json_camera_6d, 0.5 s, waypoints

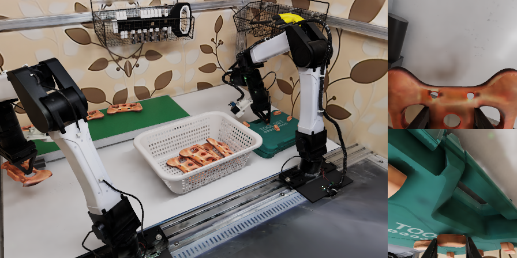R 274 -39 1132, 39 83 40, 23 -50 83, 30. L -480 107 848, -2 82 58, 81 35 -47, 43. Camera 634, -1 -85 -52
{"right": {"position": [0.274, -0.039, 1.132], "rotation": [-0.894, 0.233, 0.383, 0.226, -0.503, 0.834], "gripper": 0.030}, "left": {"position": [-0.480, 0.107, 0.848], "rotation": [0.583, -0.461, 0.669, 0.813, 0.347, -0.468], "gripper": 0.043}}

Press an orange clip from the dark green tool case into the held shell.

{"right": {"position": [0.274, -0.039, 1.132], "rotation": [-0.894, 0.233, 0.383, 0.226, -0.504, 0.834], "gripper": 0.000}, "left": {"position": [-0.485, 0.154, 0.851], "rotation": [0.719, -0.393, 0.573, 0.694, 0.367, -0.620], "gripper": 0.000}}
